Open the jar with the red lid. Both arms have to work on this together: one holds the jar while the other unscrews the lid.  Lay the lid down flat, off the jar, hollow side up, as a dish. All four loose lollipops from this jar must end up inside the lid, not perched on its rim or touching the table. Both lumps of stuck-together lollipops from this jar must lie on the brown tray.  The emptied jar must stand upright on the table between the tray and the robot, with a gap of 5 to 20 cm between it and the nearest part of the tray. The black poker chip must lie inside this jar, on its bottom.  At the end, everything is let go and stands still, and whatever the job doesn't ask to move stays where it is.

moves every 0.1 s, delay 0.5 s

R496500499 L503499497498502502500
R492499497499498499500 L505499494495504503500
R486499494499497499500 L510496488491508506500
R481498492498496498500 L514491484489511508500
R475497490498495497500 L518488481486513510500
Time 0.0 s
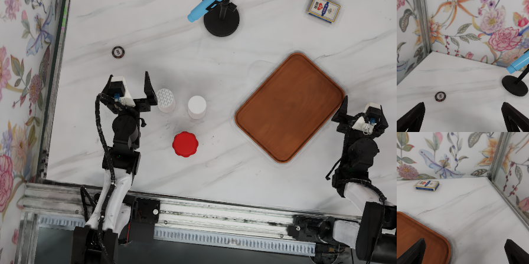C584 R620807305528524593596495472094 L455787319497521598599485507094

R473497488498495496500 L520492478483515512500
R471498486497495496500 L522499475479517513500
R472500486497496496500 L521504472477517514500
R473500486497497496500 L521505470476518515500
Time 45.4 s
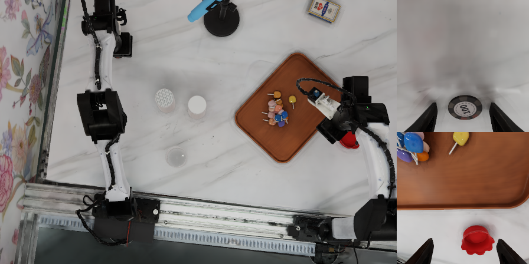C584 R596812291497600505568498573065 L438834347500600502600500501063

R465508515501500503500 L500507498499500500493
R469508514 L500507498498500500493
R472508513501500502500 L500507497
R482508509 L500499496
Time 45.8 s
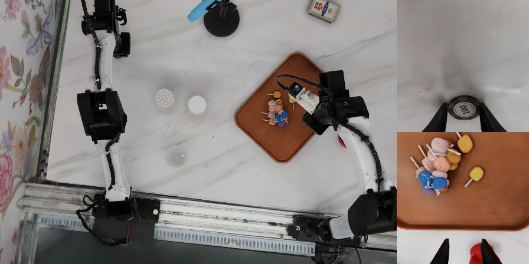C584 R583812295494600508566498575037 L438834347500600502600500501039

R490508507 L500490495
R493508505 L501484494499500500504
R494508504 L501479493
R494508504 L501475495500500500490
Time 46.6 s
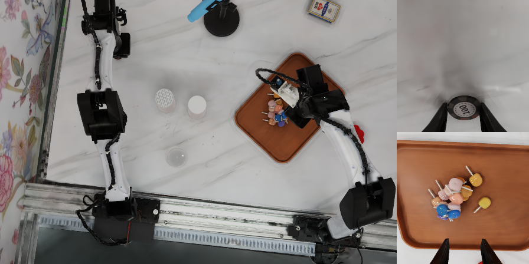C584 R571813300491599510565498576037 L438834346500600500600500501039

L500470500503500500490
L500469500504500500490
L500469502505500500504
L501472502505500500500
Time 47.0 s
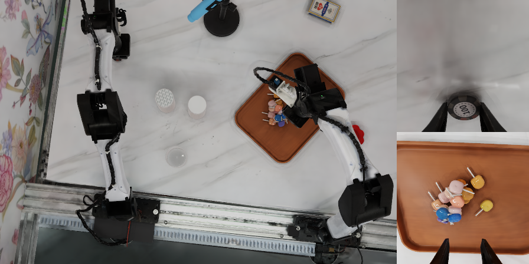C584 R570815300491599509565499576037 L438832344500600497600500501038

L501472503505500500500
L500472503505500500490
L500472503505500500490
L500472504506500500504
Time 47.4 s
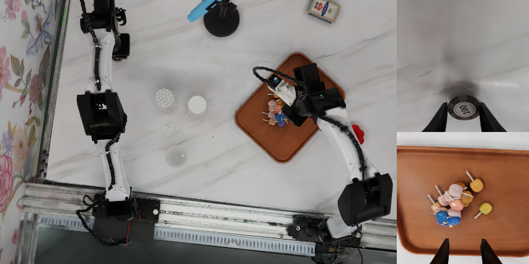C584 R570814301490599510565499576037 L439830343500600496600500501038

L500473505506500500500
L500477504505500500500
L500487503503500500490
hold
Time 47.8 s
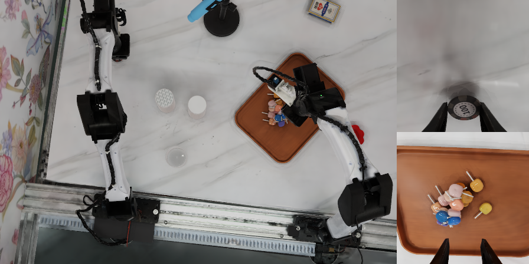C584 R570814301490599510565499576037 L439830343500600495600500501038

L501506498498500500504
L501507498
L500507499
L500507499499500500490
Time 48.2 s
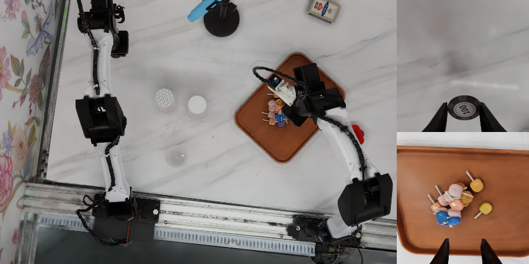C584 R570814301490599510565499576037 L439823344500600501600500501039

L500506499
L500507499499500500504
L500506499
L500506499
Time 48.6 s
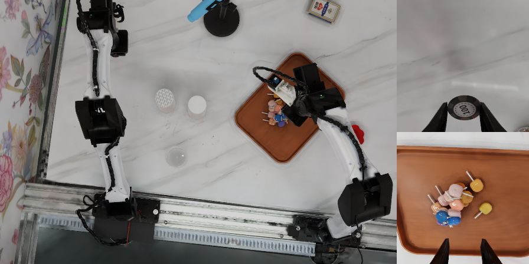C584 R570814301490599510565499576037 L439822344500600501600500501039

L500505500499500500490
L500505500
L500504500499500500504
L500504500
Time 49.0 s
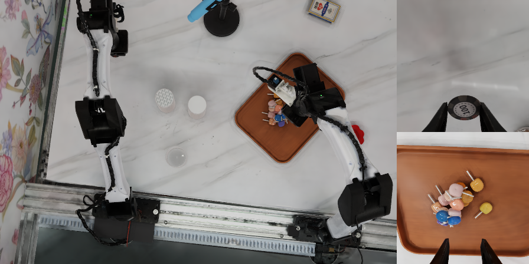C584 R570815301490599509565499576037 L439822344500600501600500501038

L500504500
L500502500500500500490
hold
L500499500500500500504
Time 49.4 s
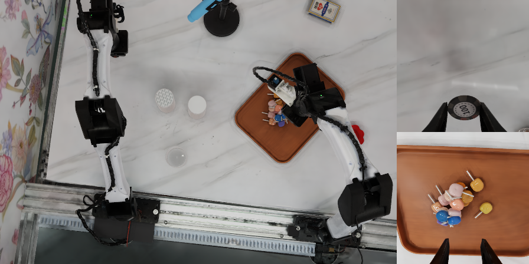C584 R570815301490599509565499576037 L439822344500600501600500501038

hold
hold
R497502496502499502528 L500498499500500500490
R494504493503498504528
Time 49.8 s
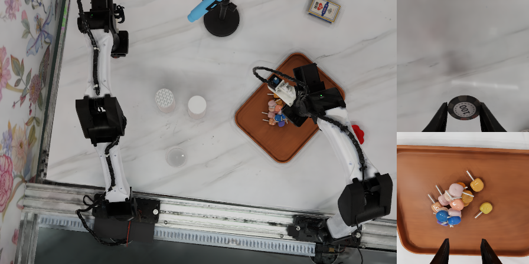C584 R570815301490599509565499576037 L439824344500600500600500501038

R490508488506497507515 L500498499500500500504
R486507486508496509500
R484511491509495509500
R484514498509496508500 L500499499500500500490
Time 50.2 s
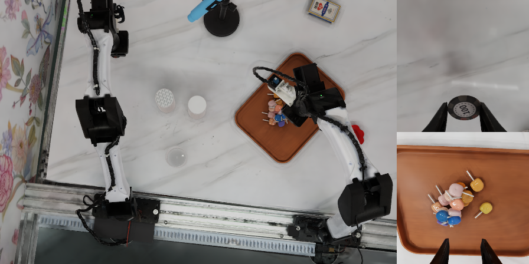C584 R570815301490599509565499576043 L439824344500600501600500501039

R487512504508497506500
R491512505506498505500 L500499500500500500504
R492510507506498504500
R494512505504498503500
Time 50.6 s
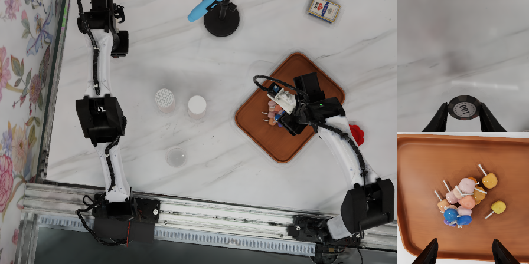C584 R569818295486599510564501577064 L439824344500600500600500501039

R495513503503498502500 L500498500500500500490
R496512501
R496514500 L500498501501500500504
R497516499 L500499502
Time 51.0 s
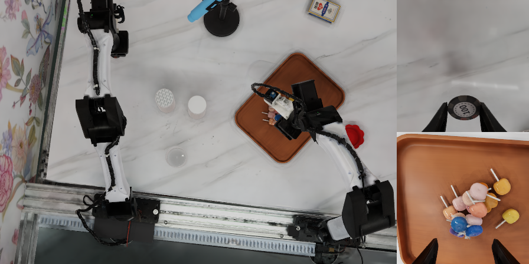C584 R566823295481597514563501578064 L439824344500600500600500501038

R497518499 L500499502
R497517498 L500499502501500500490
R497513498 L500499502
R497510498 L500498502501500500504
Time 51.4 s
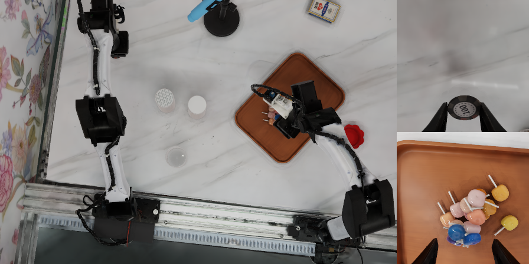C584 R565824296479596517562500578064 L439824344500600500600500501038

R497509498 L500498502
R497509497
R498509496 L500499501501500500490
R498508496
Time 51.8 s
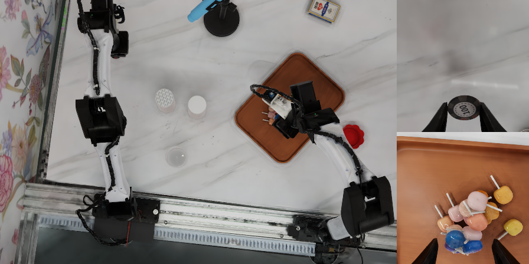C584 R565827296479596517562499578064 L439824344500600500600500501038

R498504498 L500499501500500500504
hold
hold
L500499499500500500490
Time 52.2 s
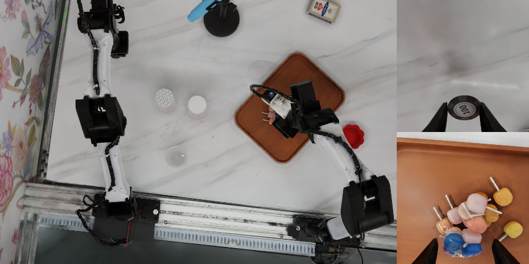C584 R565828296479596518562499578064 L439824344500600500600500501039

hold
L500499500500500500504
R501500500500501500461
R501500500500500500461
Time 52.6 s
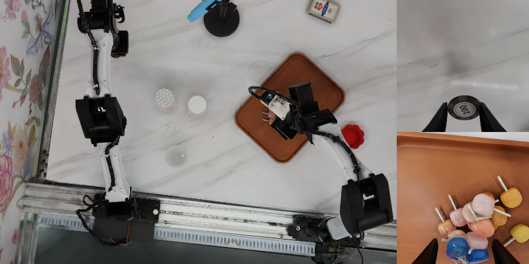C584 R565829296479596517561500579064 L439824344500600500600500501039

R500500500500500500479 L500499500500500500490
R500500500500500500481
R501500500500501500481 L500499500500500500504
R501500500500500500481
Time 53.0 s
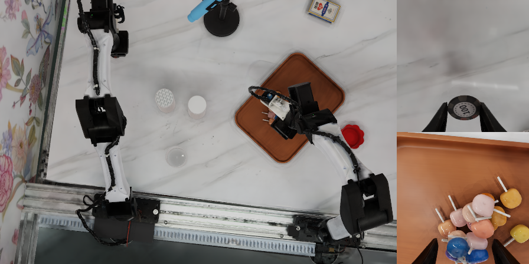C584 R564829296479596517561500579055 L439824344500600500600500501038

R500492499
R500483499 L500500500500500500490
R501470498
R501457500 L500500500500500500504
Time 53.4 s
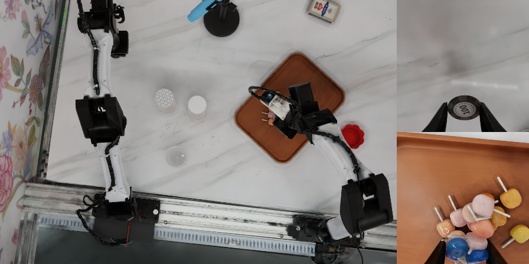C584 R564829296479596517561500579045 L439824344500600500600500501038

R502453497
R504455492503500500490
R510469479 L500500500500500500490
R514481470
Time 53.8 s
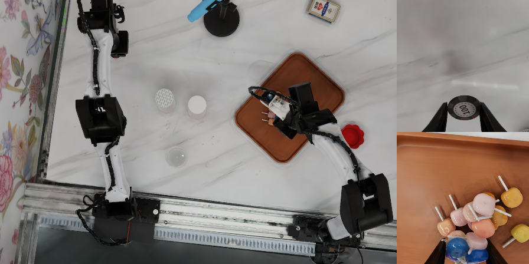C584 R565829295479597515561501579045 L439823344500600500600500501038

R517493466 L500500500500500500504
R517502466
R512510478
R509515489 L500500500500500500490
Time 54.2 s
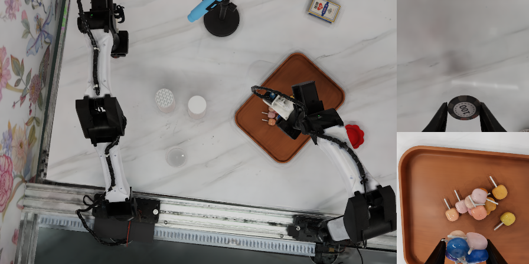C584 R565819294478596517561500579045 L439823344500600500600500501039

R505518501504501501490
R503519506505501501490 L500500500500500500504
R502517509505501501490
R501515510504501501490
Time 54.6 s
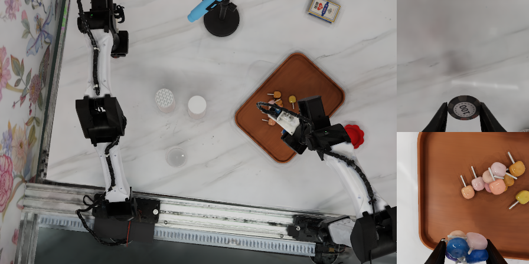C584 R569819282479597514560501580045 L439823344500600500600500501039

R501509509503501501490 L500500500500500500490
R501503508503501501490
R501499507503501501490 L500500500500500500504
R502498505
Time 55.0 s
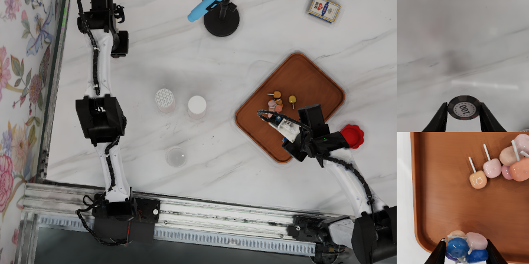C584 R570826279480597513560502580045 L439823344500600500600500501038

R502498503501501500522
R502498502501501500522 L500500500500500500490
R502499502501501500518
R502499501 L500500500500500500504
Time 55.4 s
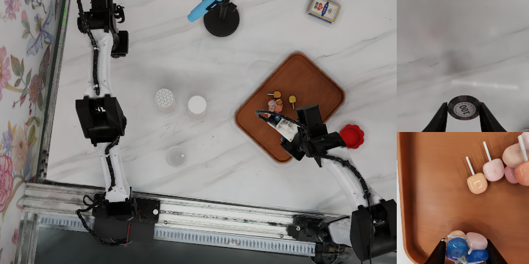C584 R570829280479597515560501580045 L439823344500600500600500501038

hold
hold
R501490499 L500500500500500500490
R501481497
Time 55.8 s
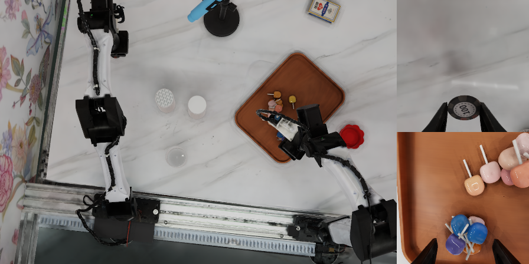C584 R570829281479596516560500580065 L439823344500600500600500501038

R502468495 L500500500500500500504
R502456495
R501454500
R501459501499500499500 L500500500500500500490
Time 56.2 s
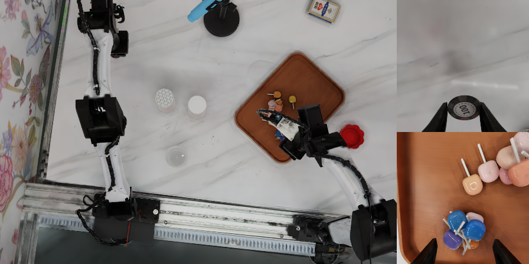C584 R570829281479596516561500579066 L439823344500600500600500501039

R500474507496500497500
R499485512494500495500 L500500500500500500504
R496495522493501494500
R495502526493501493500
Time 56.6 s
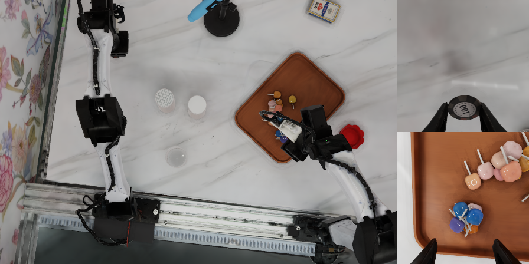C584 R570821280478596518561499579066 L439823344500600500600500501039

R496503525494501493500 L500500500500500500490
R497502522496501493500
R497500516496501494500 L500500500500500500504
R497500513497501495500
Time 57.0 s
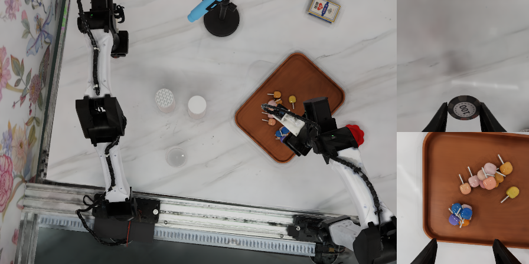C584 R569812284479596517561499579066 L439823344500600500600500501038

R497500510497501495500
R497500508497500496500 L500500500500500500490
R497500507497500496500
R497501507497500496500 L500500500500500500504
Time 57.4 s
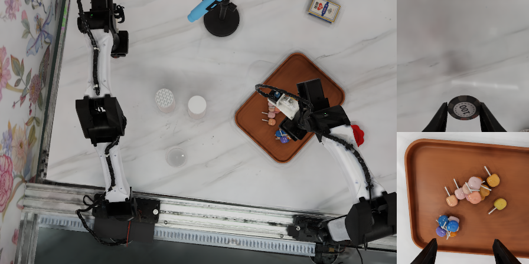C584 R568813294483598513562500579066 L439823344500600500600500501038

R497501507497500496500
R496501507498500496500
R497500504498500497500 L500500500500500500490
R498500501498500497500
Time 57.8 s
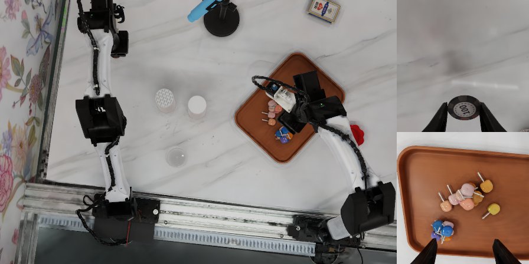C584 R567813298486598512562500578066 L439823344500600500600500501038

R499500499499501497500 L500500500500500500504
hold
hold
L500500500500500500490
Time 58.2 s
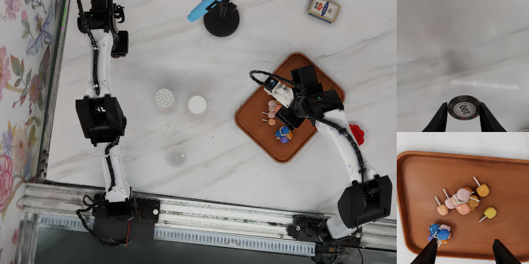C584 R567814300487599510562500578066 L439823344500600500600500501039

hold
L500500500500500500504
hold
hold
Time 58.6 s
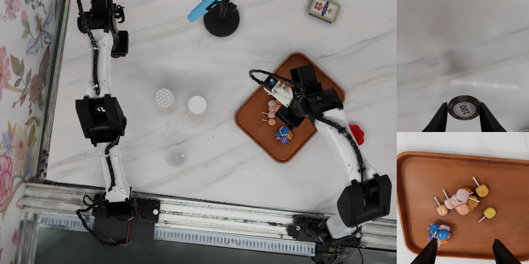C584 R567814301488599510562500578066 L439823344500600500600500501039

L500500500500500500490
hold
R502502504500497502472 L500500500500500500504
R506504507501494503472
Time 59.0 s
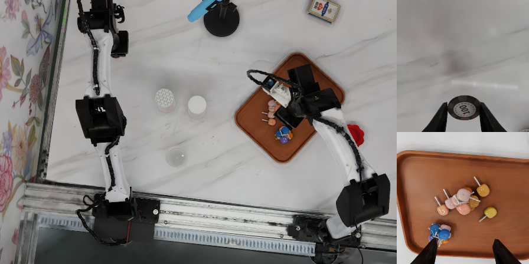C584 R566814300490599509563499578066 L439823344500600500600500501038

R512507513503490505484
R516509518505486507500 L500500500500500500490
R518513521506485509500
R516517520505483509500 L500500500500500500504
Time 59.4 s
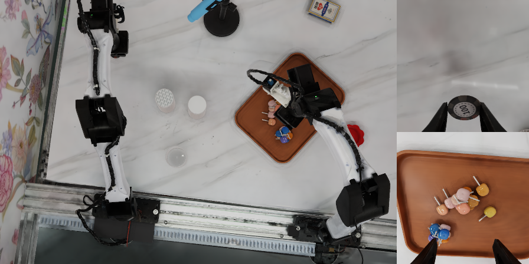C584 R566814300490599509563499578060 L439823344500600500600500501038

R509524516504484508500
R504527511504486507500
R499522507503489506500 L500500500500500500490
R497520503502493505500
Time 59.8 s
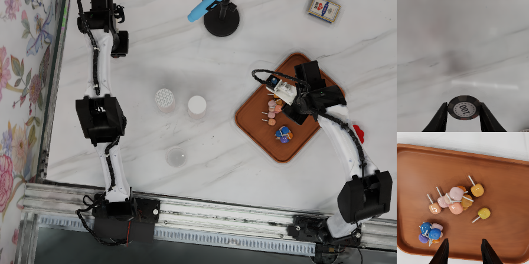C584 R570815304487599510557499582038 L439823344500600500600500501038

R496517503502495504500 L500500500500500500504
R497518501501497503500
R498517500501498503500
R498515499500498503500
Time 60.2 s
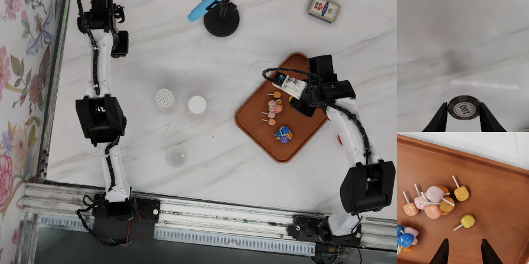C584 R574822309480597511547499588038 L439823344500600500600500501039

R498514499500498503500 L500500500500500500490
R497514499500499503500
R497515498500499503500 L500500500500500500504
R498513497500499503500
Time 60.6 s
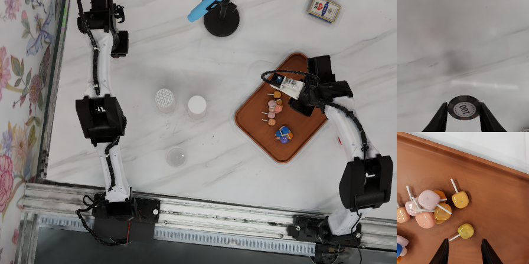C584 R574826311479597512544498590038 L439823344500600500600500501039

R498510497
R499507497 L500500500500500500490
R499506496
R499506496499499503500 L500500500500500500504
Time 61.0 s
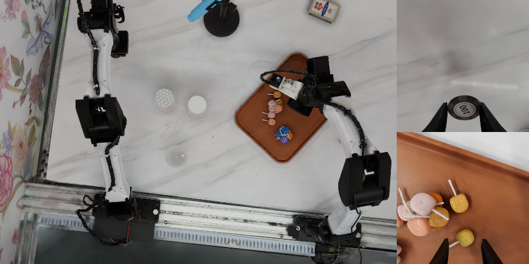C584 R573829311478597513543498590038 L439823344500600500600500501038

R499506495498499503500
R498505496
R499503498 L500500500500500500490
R500502499 L500500500500500500504
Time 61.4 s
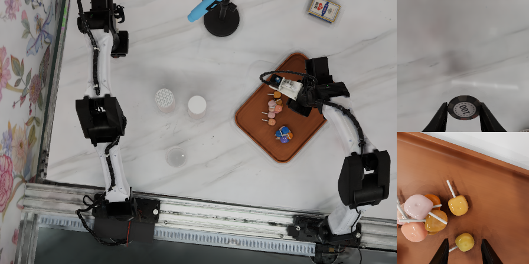C584 R573830311478597513543498590038 L439823344500600500600500501038

hold
hold
L500500500500500500490
hold
